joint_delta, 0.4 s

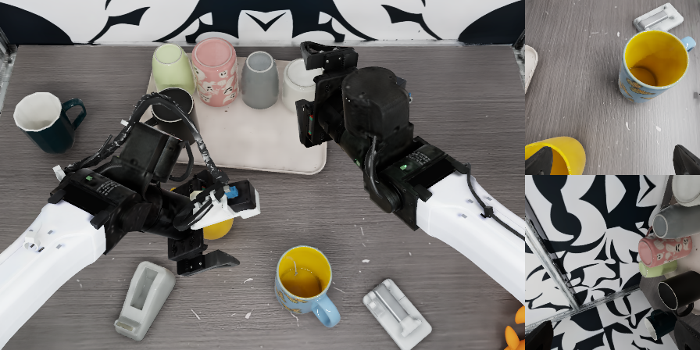R joints 32 93 72 1 7 101, 445 -51 286, 86 39 -33, -36 0 -93, 93. L joints -27 84 63 -42 34 50, 254 64 168, 5 -66 -75, -100 -8 1, 93. Camera 1 19 860, 45 -1 -89, -1 -100 0

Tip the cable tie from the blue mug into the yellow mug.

R500500500500500500501 L419480464565458432501
